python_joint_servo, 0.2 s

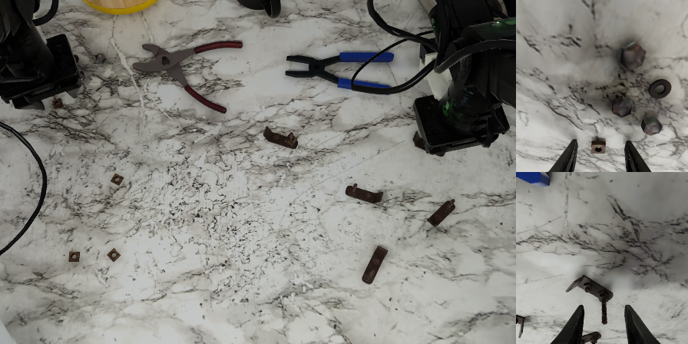R joints 12 112 78 -56 0 0, 348 -227 33, 0 0 -100, 22 -98 0, 37. L joints 2 127 97 -60 0 -21, 424 316 17, 0 0 -100, 38 -92 1, 43. Camera -1 9 858, 35 2 -94, 1 -100 -1
right.servo_j([0.209, 1.954, 1.367, -0.973, -0.007, -0.003])
right.gripper.move(0.037)
left.servo_j([0.030, 2.219, 1.698, -1.047, 0.005, -0.362])
left.gripper.move(0.043)

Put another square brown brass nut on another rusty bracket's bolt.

right.gripper.move(0.038)
left.servo_j([0.030, 2.225, 1.696, -1.047, 0.006, -0.363])
left.gripper.move(0.044)
